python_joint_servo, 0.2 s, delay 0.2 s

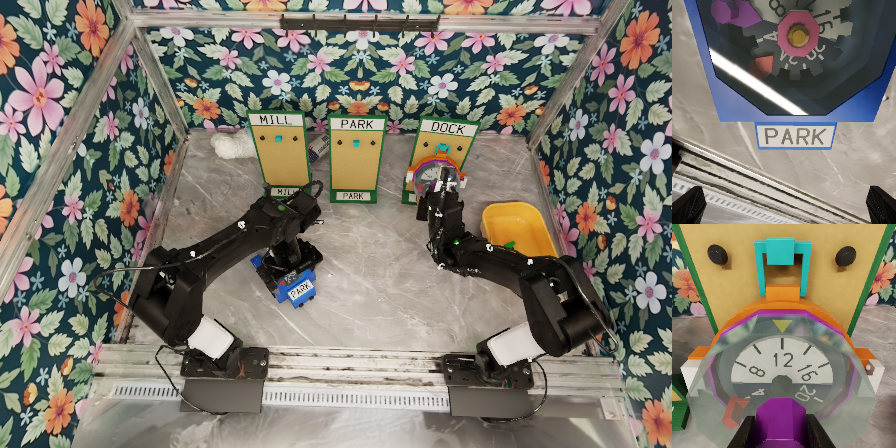R joints 27 84 37 25 31 12, 403 -198 171, 94 -10 -34, -11 -99 1, 30. L joints -36 84 61 -70 9 -72, 177 149 116, -14 -8 -99, 60 -80 -2, 91. Camera -187 37 990, 51 2 -86, 3 -100 0
right.servo_j([0.478, 1.471, 0.642, 0.434, 0.546, 0.212])
right.gripper.move(0.030)
left.servo_j([-0.628, 1.473, 1.071, -1.216, 0.155, -1.254])
left.gripper.move(0.091)

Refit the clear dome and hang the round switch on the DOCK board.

right.servo_j([0.486, 1.665, 0.536, 0.936, 0.602, 0.099])
right.gripper.move(0.000)
left.gripper.move(0.092)
